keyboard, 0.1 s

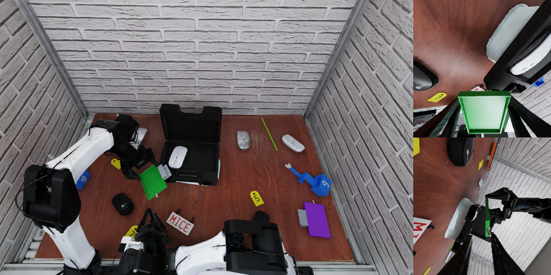R -167 744 281, -24 19 95, -41 -91 8, 32. L -207 748 447, 42 91 -4, 80 -35 48, 77. Camera 881, 1 77 63, 100 -2 0

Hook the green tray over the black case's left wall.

R> a1 x1 L> x10
